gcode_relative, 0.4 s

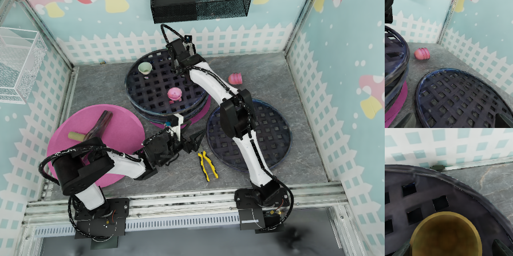R 562 -59 153, 73 -10 -68, -15 -99 -2, 78. L 247 -68 152, 65 -76 -5, -70 -62 36, 79. Camera -139 -50 899, 46 -1 -89, -6 -100 -2

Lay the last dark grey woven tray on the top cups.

T1 G91 G1 X-49.7 Y-51.1 Z24.9 A0.8 B1.9 C-0.2 S73.4
T2 G91 G1 X0.0 Y0.0 Z0.0 A0.0 B0.0 C0.0 S80.1
